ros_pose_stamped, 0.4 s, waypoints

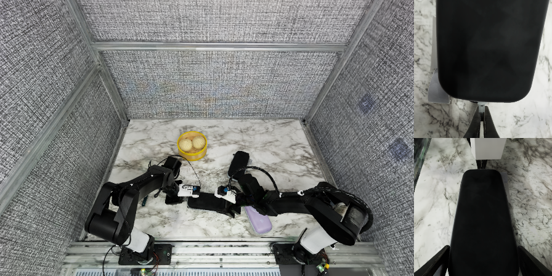R 196 4 41, 12 79 -59, 99 -15 1, 79. L 217 179 21, -3 -31 -95, -100 4 2, 3. Camera -121 68 877, 64 -1 -77, 0 -100 0
right_pose: {position: {x: 0.1962, y: 0.0043, z: 0.0405}, orientation: {x: -0.676, y: -0.583, z: -0.343, w: 0.292}}
right_gripper: {position: 0.0794}
left_pose: {position: {x: 0.2167, y: 0.1794, z: 0.0210}, orientation: {x: 0.687, y: -0.710, z: 0.101, w: 0.119}}
left_gripper: {position: 0.0035}

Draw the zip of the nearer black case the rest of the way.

right_pose: {position: {x: 0.1963, y: 0.0045, z: 0.0406}, orientation: {x: -0.676, y: -0.583, z: -0.343, w: 0.292}}
right_gripper: {position: 0.0614}
left_pose: {position: {x: 0.2466, y: 0.1643, z: 0.0210}, orientation: {x: 0.525, y: -0.838, z: 0.074, w: 0.131}}
left_gripper: {position: 0.0000}
